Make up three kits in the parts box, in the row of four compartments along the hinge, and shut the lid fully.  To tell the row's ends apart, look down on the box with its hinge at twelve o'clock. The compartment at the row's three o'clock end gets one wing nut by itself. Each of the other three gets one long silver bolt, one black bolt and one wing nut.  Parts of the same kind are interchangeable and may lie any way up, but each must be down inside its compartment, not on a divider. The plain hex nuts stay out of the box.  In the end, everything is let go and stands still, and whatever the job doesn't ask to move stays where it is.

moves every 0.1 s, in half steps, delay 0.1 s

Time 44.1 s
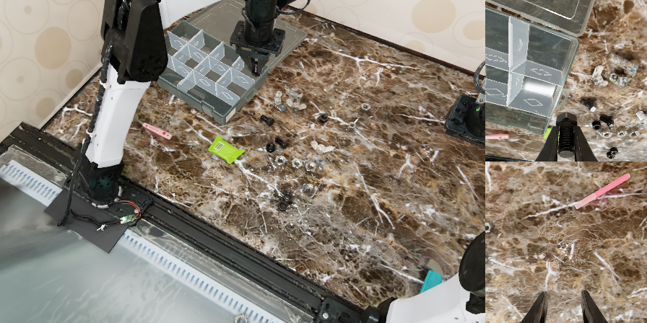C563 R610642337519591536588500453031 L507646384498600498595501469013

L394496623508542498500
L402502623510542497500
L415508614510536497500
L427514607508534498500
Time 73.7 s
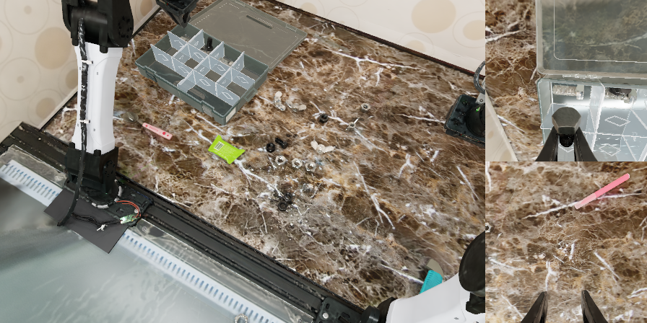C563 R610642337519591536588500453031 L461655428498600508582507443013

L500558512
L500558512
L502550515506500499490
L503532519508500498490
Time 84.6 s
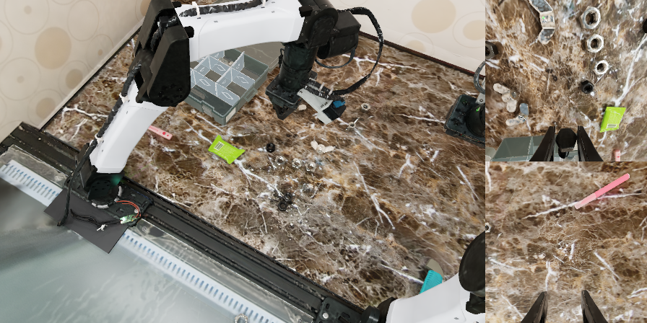C563 R610642337519591536588500453031 L523651358493600493445490417020

L415464627510508492490
L415482634511510491490
L422500635511512491490
L430506637514514488490
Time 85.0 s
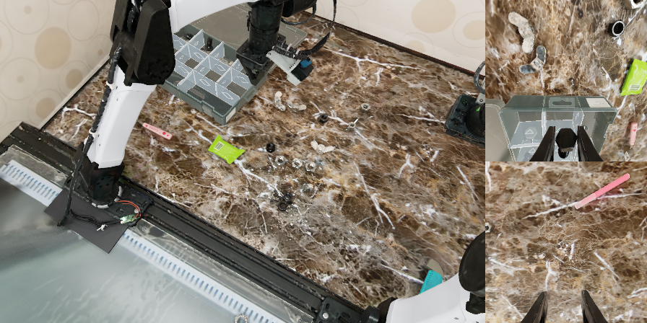C563 R610642337519591536588500453031 L507649379493600494448492415020

L444508625514514488490
L453514613512514489490
L468518591510514492490
L479522578508514493490
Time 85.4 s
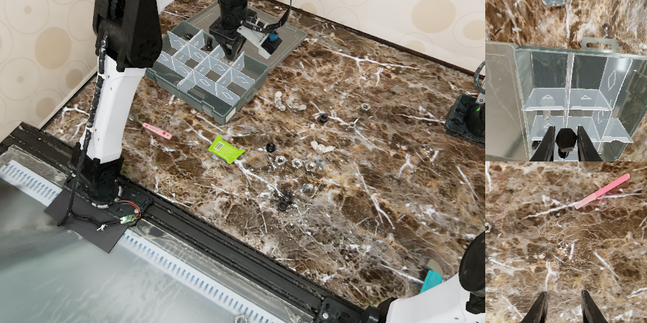C563 R610642337519591536588500453031 L494651399497600499448497415020

L493514557506512494490
L501504543506510494490
L508496527506510494490
L511494517506508494490
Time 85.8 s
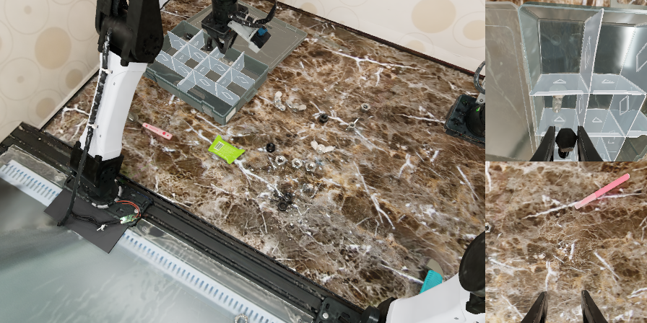C563 R610642337519591536588500453031 L491654407497600499445498416020

L512494509504506495490
L512494509504504495490
L511494508504504495490
L511494508504504495490
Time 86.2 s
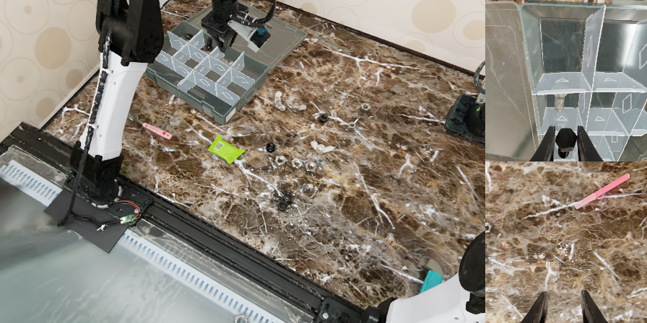C563 R610642337519591536588500453031 L491654407498600500444498417020

L511494508504502495490
L508494507
L506496503
L504498500
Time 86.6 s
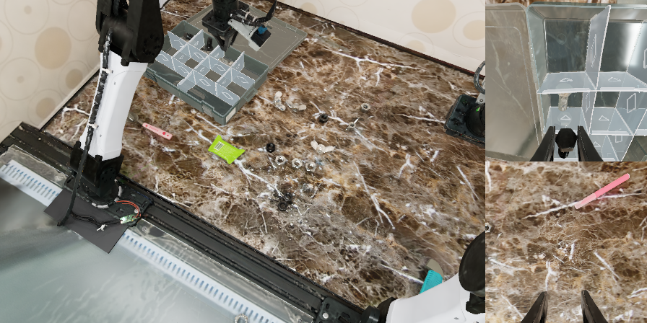C563 R610642337519591536588500453031 L491654408499600501443500418020

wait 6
L499512503
L497524506
L495546507
L494566506
L495566507
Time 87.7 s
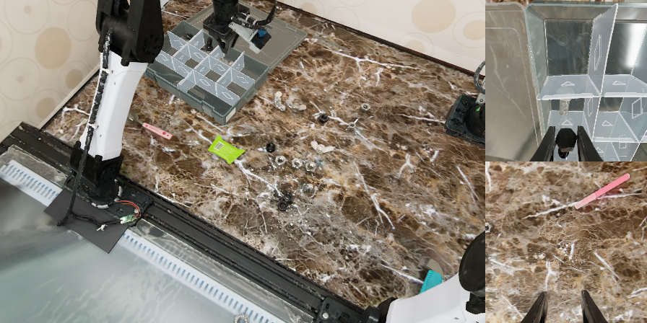C563 R610642337519591536588500453031 L492658408499600501443500418020

L497556511
L501538513
L497530511
L496520509
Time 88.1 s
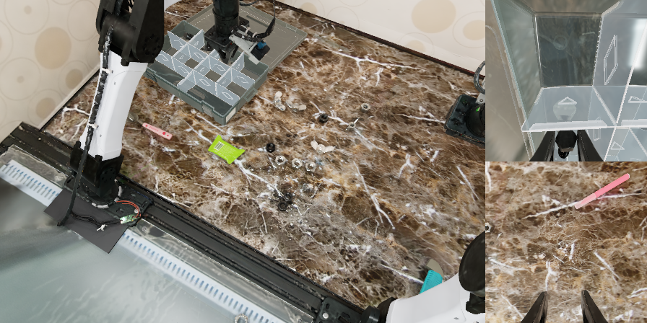C563 R610642337519591536588500453031 L492665409499600501442501418020

L493516504
L493512504
L491512500
L491510500
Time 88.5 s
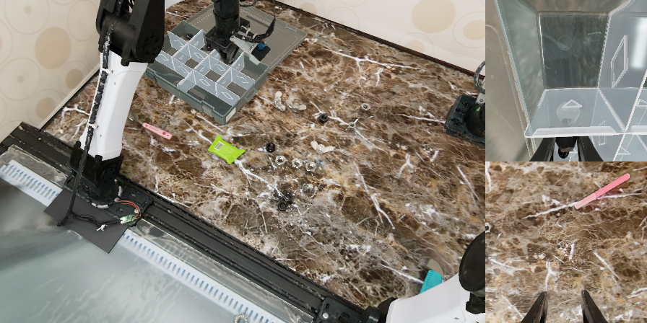C563 R610642337519591536588500453031 L492666409500600502442502418020

L490512499
L491510500
L493508499
L497504499
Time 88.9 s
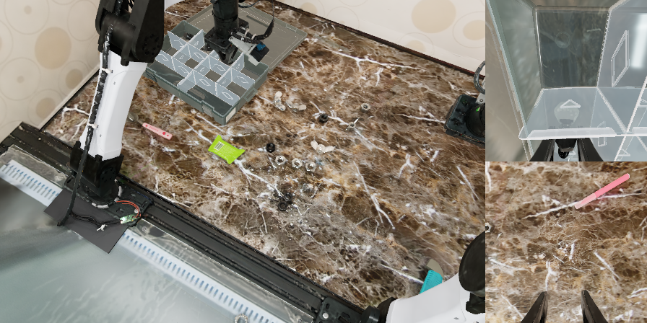C563 R610642337519591536588500453031 L491667409500600502443501418020

L499504498
L499504498
L499504498
hold
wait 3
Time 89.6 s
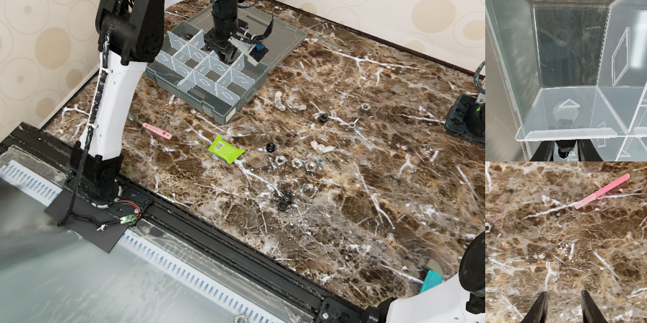C563 R610642337519591536588500453031 L491667409499600501443501418020

hold
L500500500501500502514
L500500500501500502507
hold
hold
